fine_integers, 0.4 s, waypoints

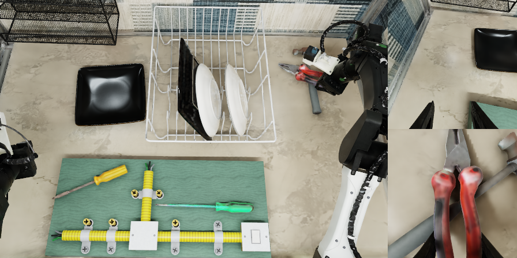R 556 -432 36, 33 16 -93, 79 -58 19, 47. L 296 364 175, 74 13 -66, 17 -99 1, 44. Camera 14 -6 881, 42 -3 -91, -3 -100 2
55573,-43162,3584,27152,14361,5909,4717,29636,36432,17522,-27894,-2469,-12740,4354

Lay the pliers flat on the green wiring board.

55690,-43114,3376,27073,14443,5970,328,29560,36452,17464,-27871,-2483,-12655,4432
